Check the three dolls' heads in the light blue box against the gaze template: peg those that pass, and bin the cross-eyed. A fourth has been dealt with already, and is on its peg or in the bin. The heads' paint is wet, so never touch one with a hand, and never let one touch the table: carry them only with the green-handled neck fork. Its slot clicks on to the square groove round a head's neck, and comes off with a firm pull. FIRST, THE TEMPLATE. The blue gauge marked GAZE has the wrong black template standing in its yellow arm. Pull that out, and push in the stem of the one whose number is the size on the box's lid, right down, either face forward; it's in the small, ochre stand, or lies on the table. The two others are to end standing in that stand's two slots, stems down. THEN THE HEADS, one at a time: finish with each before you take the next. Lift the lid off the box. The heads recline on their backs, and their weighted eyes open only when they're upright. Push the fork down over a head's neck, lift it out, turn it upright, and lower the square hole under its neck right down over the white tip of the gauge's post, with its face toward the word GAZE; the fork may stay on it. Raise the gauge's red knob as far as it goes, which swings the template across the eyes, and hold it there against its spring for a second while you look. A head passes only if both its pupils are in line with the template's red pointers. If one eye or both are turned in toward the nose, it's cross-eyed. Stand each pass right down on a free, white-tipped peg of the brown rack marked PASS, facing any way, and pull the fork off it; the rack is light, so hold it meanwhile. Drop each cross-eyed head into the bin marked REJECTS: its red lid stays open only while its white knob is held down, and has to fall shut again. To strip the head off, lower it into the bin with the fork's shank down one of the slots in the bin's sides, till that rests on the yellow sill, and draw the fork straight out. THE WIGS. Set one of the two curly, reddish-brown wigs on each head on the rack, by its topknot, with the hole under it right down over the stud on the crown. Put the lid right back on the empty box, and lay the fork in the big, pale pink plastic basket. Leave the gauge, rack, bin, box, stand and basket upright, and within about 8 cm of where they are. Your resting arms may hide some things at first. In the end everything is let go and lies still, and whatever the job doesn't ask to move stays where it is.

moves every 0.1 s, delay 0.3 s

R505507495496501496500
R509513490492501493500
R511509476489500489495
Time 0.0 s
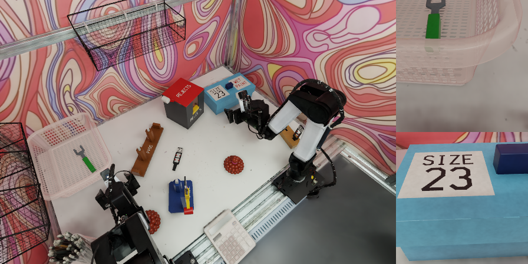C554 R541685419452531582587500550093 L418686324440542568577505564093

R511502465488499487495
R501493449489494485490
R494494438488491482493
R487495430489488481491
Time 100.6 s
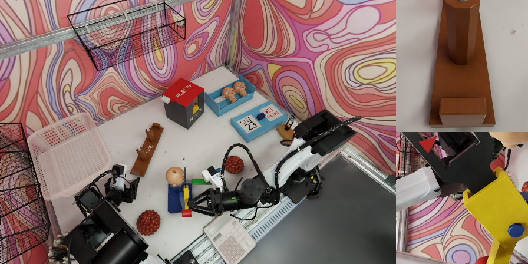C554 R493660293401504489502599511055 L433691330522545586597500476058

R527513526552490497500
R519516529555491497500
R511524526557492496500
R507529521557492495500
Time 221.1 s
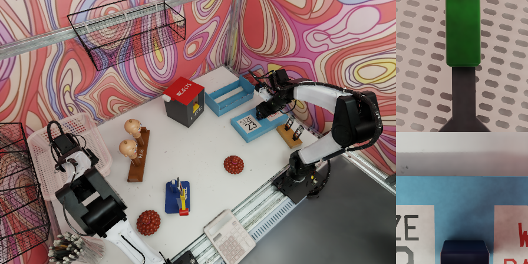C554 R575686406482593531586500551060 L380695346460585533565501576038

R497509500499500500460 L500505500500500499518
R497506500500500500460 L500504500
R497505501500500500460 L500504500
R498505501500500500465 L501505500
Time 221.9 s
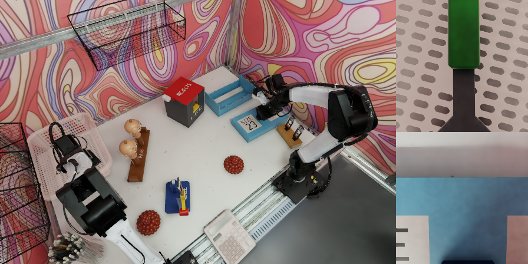C554 R574691406482594530586500551036 L380697346460586533565501576056

R498504500 L504498496498500498500
R498504500 L507495493496500496500
R500501496497500499490 L508484492496500495500
R501497491494500498490 L508471492496500496500
R499486492493500498490 L505458495498500498500
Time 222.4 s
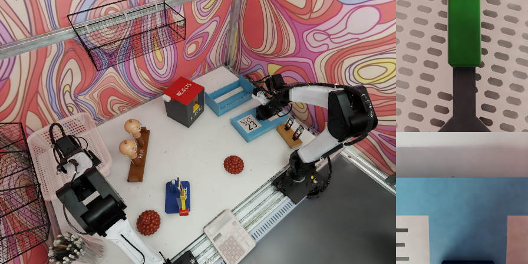C554 R574691406482594530586500551036 L380698345461587532565501576056

R497474493492499499490 L504450496
R492457502495498502490 L504443497
R487443512500498506490 L504437498501501500500
R476435528504497510490 L510427502504503502500
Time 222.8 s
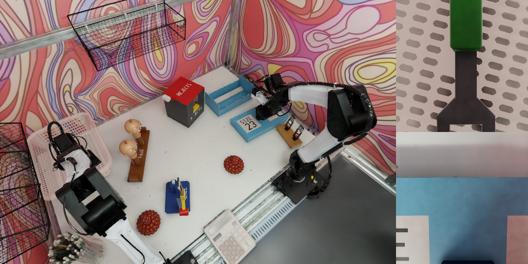C554 R573690406483595527586501551036 L382695344465589528565501576056

R469434537506496512490 L517421506507505503500
R461440548506496512490 L535416512510509504500
R458445554506497511490 L549413520514513506500
R455455558507497510490 L562416524515515506500
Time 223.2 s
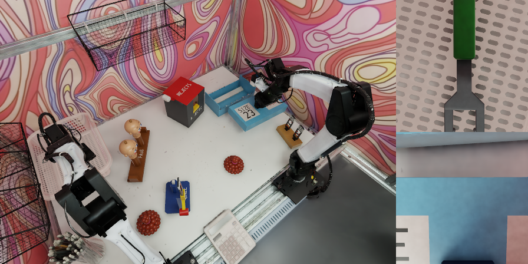C554 R568674414478593530585504552036 L381683345465589528565501576056

R455462560508497509490 L569423524516517506500
R466481545507497507490 L572435522515517505500
R476495533506498505490 L572444521515517505500
R490505512502499503490 L572447522516516505500
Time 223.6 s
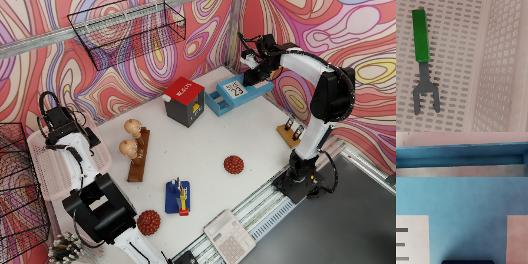C554 R554660435468587538583507555036 L395661352465584543574496567056

R497505503501499502490 L572446524517516506500
R499498500 L573446524519516506500
R499494499 L574447524520517506500
R499488501503499502490 L575450524520517506500
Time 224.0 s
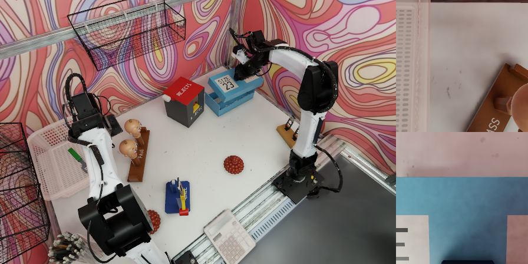C554 R547663444465585539582508556036 L423648361473576559587492549056

R498487502503499502490 L575452525521517506500
R499487502503499502490 L576455525522517506500
R499487501503499502490 L576457524522517505500
R499488501503499502490 L575458524523517505500
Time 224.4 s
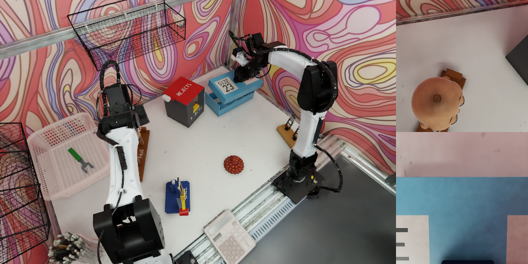C554 R547665443465586538582509556036 L445641369483568571594491532056

R499488502503499502490 L575458524524517505500
R500488502 L575463523523517505500
R501489502 L575467523523517505500
R501490502 L574478524521517505500
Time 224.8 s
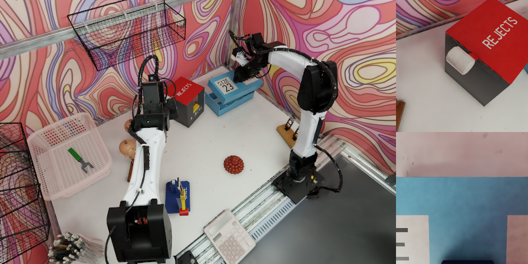C554 R546665443464586537582510557036 L473637377498557582599490509056

R500492501 L572491525519517505500
R500496501 L565502523515515505500
L559504520514513504500
L547503515512511503500
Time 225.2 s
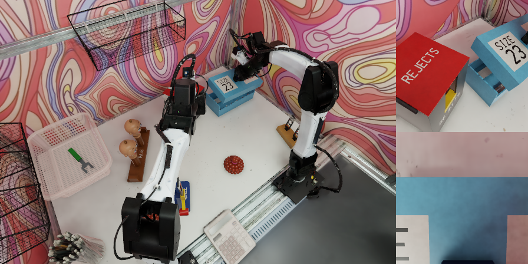C554 R546663443463584539581510557036 L500632384515542590599493487056

L538502512510509503500
L523500507507506502500
L514500504505504502500
L507494502505502501500
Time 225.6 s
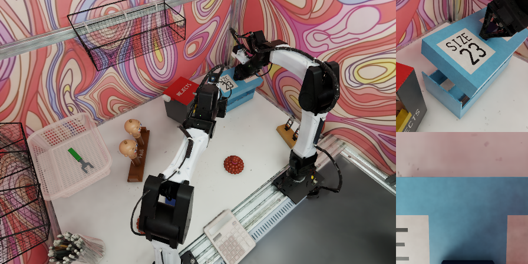C554 R546662443462584539581509558036 L520641389527537589596498472056

L504490501505502500500
L503490501504502500500
L503491501504502501500
L503491501504501501500
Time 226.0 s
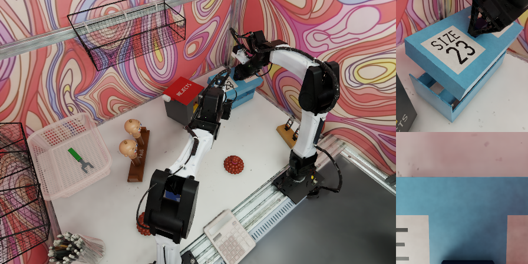C554 R546662443462584539581509558036 L523644390528537589595499470056

L503491501504501501500
L503492500503501500500
L502493500
L501495500
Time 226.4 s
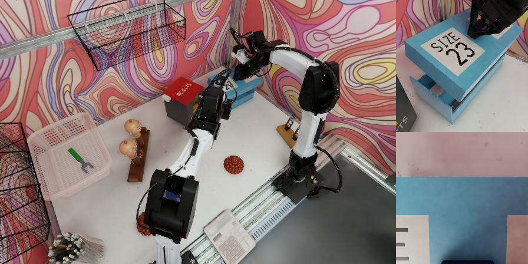C554 R546661443462584539581509558036 L523643390529536589595500470056

L501496500
L501496500
L500497500
L500497499
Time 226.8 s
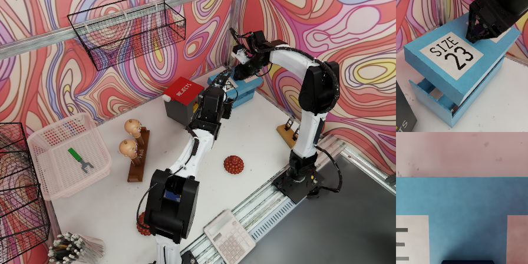C554 R546661443462584539581509558036 L523642391529534589595500469056

L500497500
L500497500
L500497500
L500498500
L500497500
L500497500
L500498500
L500498500
R500504500499501499490 L500498500
R501508501 L500498500
R501512501 L500498500
R501517501498501498490 L500498500
R502522499497501498490 L500498500
R503526497496501498490 L500498500
R503524496496501498490
R503519496496501498490
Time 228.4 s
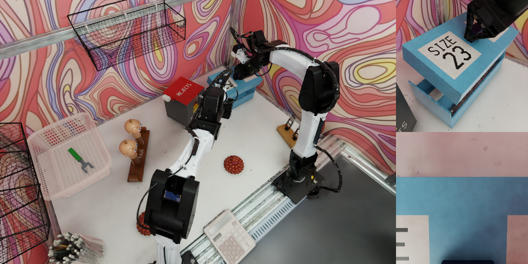C554 R545661444462583541581509558036 L523642391529534589595500469056

R500514496497501498490
R497513494497502498490
R494513493498502497490
R493513492498503497490
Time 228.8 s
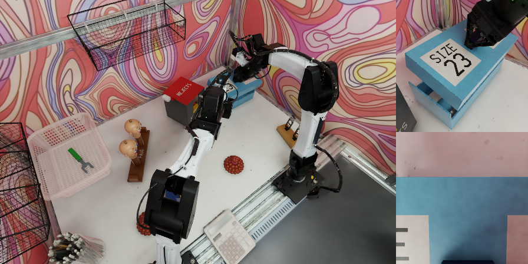C554 R546665444462584539581509558036 L523642391529534589595500469056

R492516492500503494490
R493518493502504492490
R494518496502504491490
R495515499501504492490
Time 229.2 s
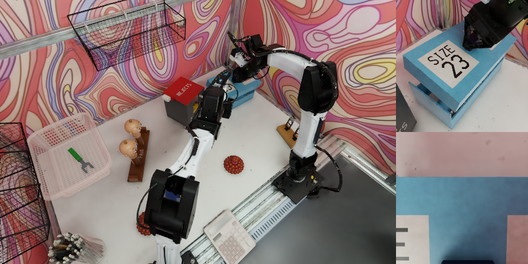C554 R543666443464584540581508558036 L523642391529534589595500469056

R495511503500503495490
R494511505499502497490
R496509504498502498490
R498506501497502498490
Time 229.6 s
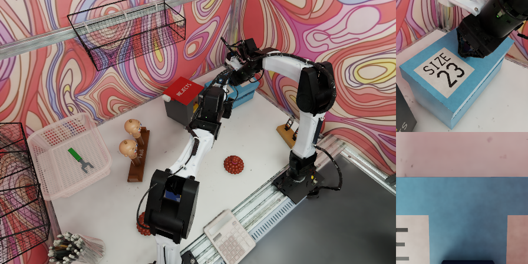C554 R542669443469585543582501557036 L523642391529534589595500469056

R499508498493501495490
R499511496490501493490
R499513498487501491490
R498514499487501490490
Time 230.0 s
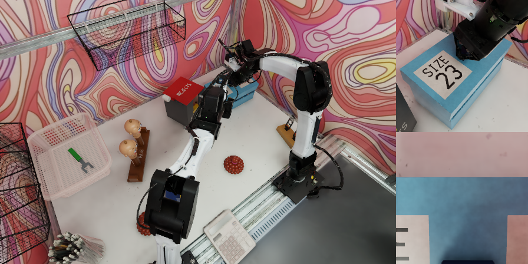C554 R541671444471586541583500556036 L523642391529534589595500469056

R497512502490501492490
R496510504493501494490
R497507501496501496490
R498505500498501497490
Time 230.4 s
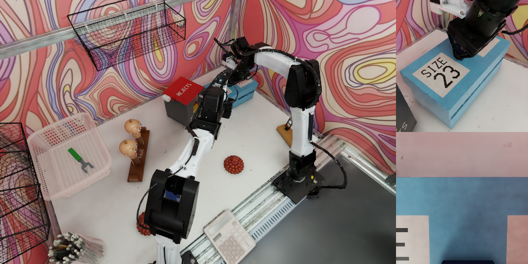C554 R540673446477592532583501556036 L523642391529534589595500469056

R499504498
R498503498
R498503498
R498503498
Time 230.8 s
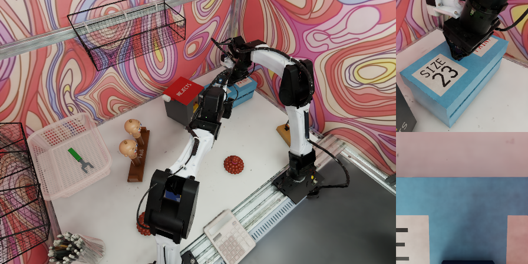C554 R539674447479594529583501556036 L523642391529534589595500469056

R500503499
R500503499
R500502499
hold
hold
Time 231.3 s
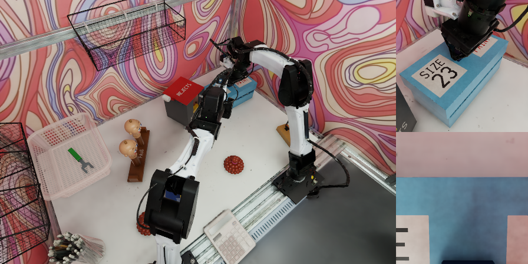C554 R539674446481594529583500556036 L523642391529534589595500469056

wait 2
R500503500
R500504501501500501490
R501510501
R501515501
R502516500
R502513500500499501490
R502507499
R502504498
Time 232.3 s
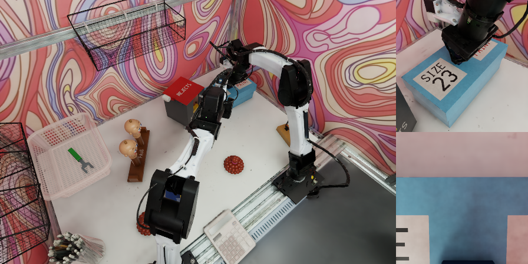C554 R539678446482594528584499555036 L523642391529534589595500469056

R502504498500499500524
R503504498500499500524
R503504498500499500522
R504505497
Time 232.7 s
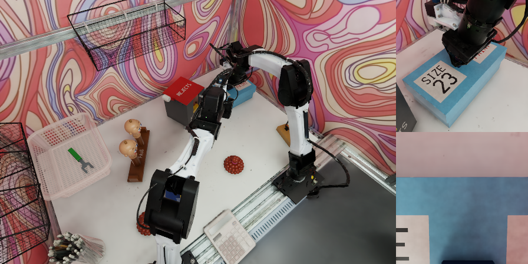C554 R539680446481594528584500555037 L523642391529534589595500469056

R504505496
R504502496
R503501497
R503501496
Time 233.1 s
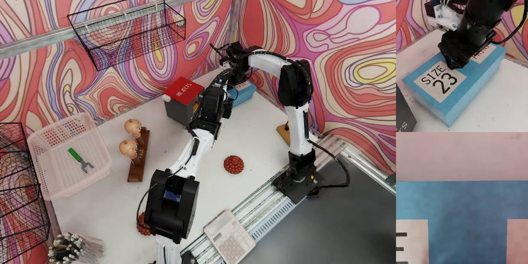C554 R539680447481594529584500554059 L523642391529534589595500469056

R502501496
R502501496
R502501496
R502501496
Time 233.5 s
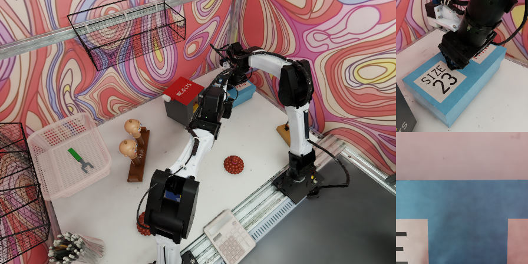C554 R539680447481593530584500554059 L523642391529534589595500469056

R502501496
R502501496
R502501496
R502501496
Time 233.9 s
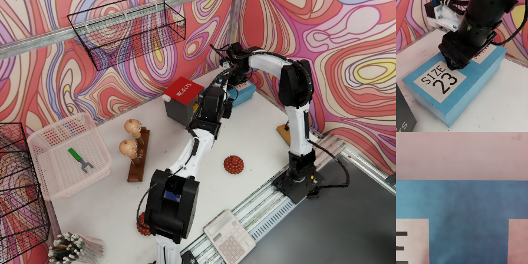C554 R539680447480593530583500556059 L523642391529534589595500469056

R502501497
R502501498
hold
hold
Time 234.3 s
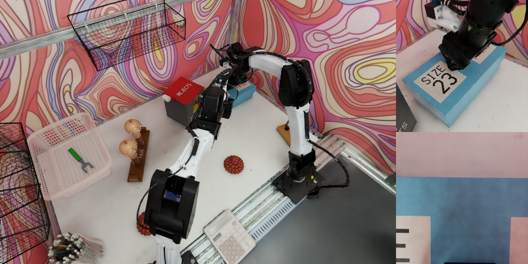C554 R539680446480594529583500556059 L523642391529534589595500469056

hold
R503497496498501499500 L494502495497500501500
R506492491497501498500 L489504491494499502500
R506479487500502499500 L471496480491496503500
R504465486503503501500 L458488472489494503500
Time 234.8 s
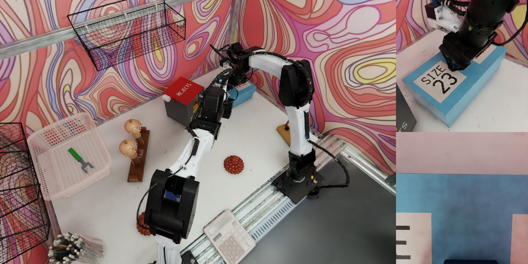C554 R539680446480594528583500556059 L523642391529534589595500469056

R498452476510505505500 L440480462489491503500
R491441469517506510500 L430482456488489503500
R486444453520507512500 L429495448487488503500
R482448449523507514500 L433507444485488503500
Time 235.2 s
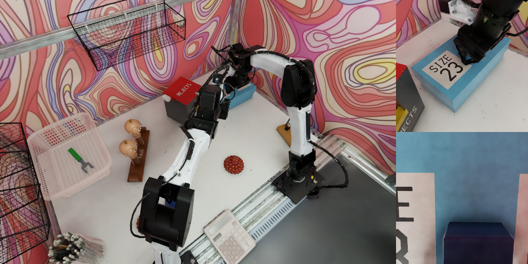C554 R543677438483596523584502555059 L514635384524540588596500473056

R484460447524509515496 L438519439483488503500
R487468447524511515500 L441522437483488502500
R491475447525514516500 L445527433484487502500
R492477448526516518500 L448530430484487501500
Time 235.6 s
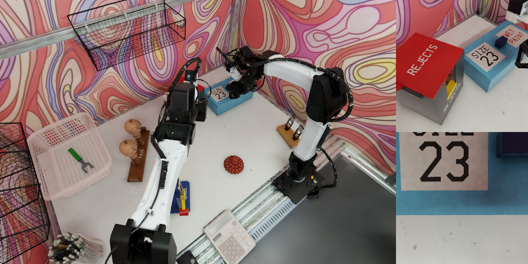C554 R543666412478592533584500554058 L492625367512545588599500487056

R495482450527517520500 L454536428484487500500
R496485451527518523500 L457540427484486500500
R496490454526518525500 L463548427484486499500
R495492455524517528500 L467553427484486499500
